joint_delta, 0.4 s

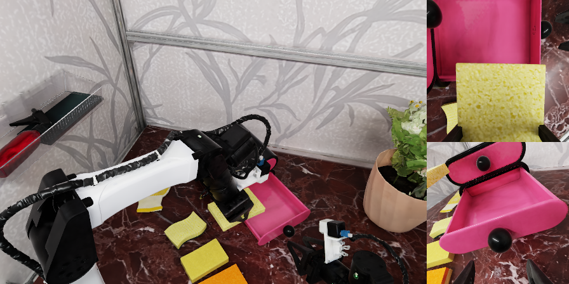R joints 28 96 14 66 -18 15, 298 -84 95, 66 71 -26, 63 -70 -33, 52. L joints -34 93 84 -60 5 10, 297 86 187, 23 -27 -93, -71 -71 3, 62. Camera -110 29 760, 72 20 -66, 27 -96 0

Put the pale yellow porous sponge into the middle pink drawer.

R500500500500500500501 L475615607541479472496
